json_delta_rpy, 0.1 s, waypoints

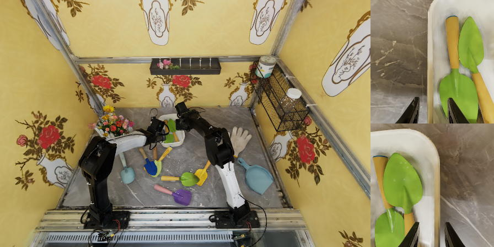R 509 -45 69, 43 19 -88, 14 -98 -14, 34. L 449 96 62, 62 -2 -78, 13 -98 13, 34. Camera -126 -79 862, 64 1 -77, 0 -100 -2

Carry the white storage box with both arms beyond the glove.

{"right": {"position": {"x": 7.8, "y": 3.5, "z": -29.0}, "rotation": {"roll": 0.3, "pitch": 0.4, "yaw": 0.9}, "grip": 0.39}, "left": {"position": {"x": 15.3, "y": -1.0, "z": -17.3}, "rotation": {"roll": -0.8, "pitch": -0.9, "yaw": 0.8}, "grip": 0.37}}
